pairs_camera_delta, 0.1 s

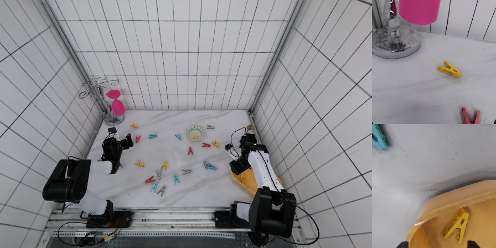R 270 233 831, -4 53 85, 86 -41 29, 49. L -385 77 940, -14 -52 84, 98 -18 5, 92. Camera 887, 0 -64 -77

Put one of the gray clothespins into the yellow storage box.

R: position x=-34 y=+0 z=-1 rotation rx=-1.3 ry=-3.7 rz=-6.7 | L: position x=+0 y=+0 z=+0
